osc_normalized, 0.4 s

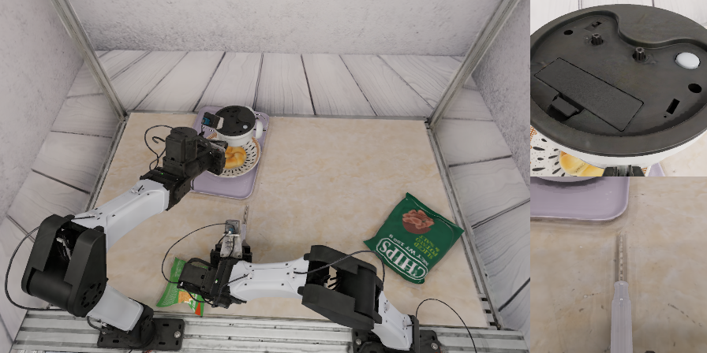R 221 92 62, 83 -4 -56, -4 -100 0, 38. L 443 138 202, 81 -39 -43, -43 -90 1, 6. Camera -96 -1 867, 55 3 -83, 4 -100 0

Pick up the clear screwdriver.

[0.054, -0.009, -0.025, -0.004, -0.008, -0.008, 0.14, 0.000, 0.000, 0.000, 0.000, 0.000, 0.000, 1.00]
